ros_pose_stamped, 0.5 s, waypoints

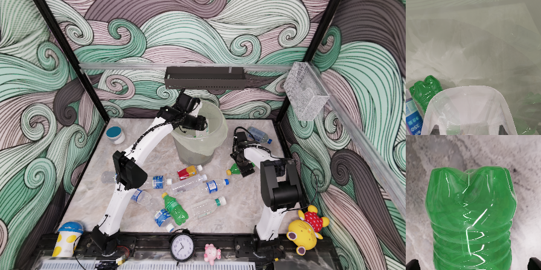R 363 -271 45, 23 -12 -97, -89 -43 -15, 91. L 487 -61 226, 47 -49 -73, -39 -86 33, 53. Camera -127 -71 879, 64 0 -76, 1 -100 0
right_pose: {position: {x: 0.3631, y: -0.2714, z: 0.0447}, orientation: {x: -0.836, y: 0.533, z: -0.129, w: 0.010}}
right_gripper: {position: 0.0908}
left_pose: {position: {x: 0.4872, y: -0.0612, z: 0.2262}, orientation: {x: 0.920, y: -0.141, z: 0.291, w: 0.223}}
left_gripper: {position: 0.0529}

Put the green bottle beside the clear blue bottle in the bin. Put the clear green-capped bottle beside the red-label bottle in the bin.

right_pose: {position: {x: 0.3659, y: -0.2713, z: 0.0380}, orientation: {x: -0.839, y: 0.529, z: -0.129, w: 0.009}}
right_gripper: {position: 0.0903}
left_pose: {position: {x: 0.4875, y: -0.0696, z: 0.1993}, orientation: {x: 0.923, y: -0.164, z: 0.282, w: 0.204}}
left_gripper: {position: 0.0489}
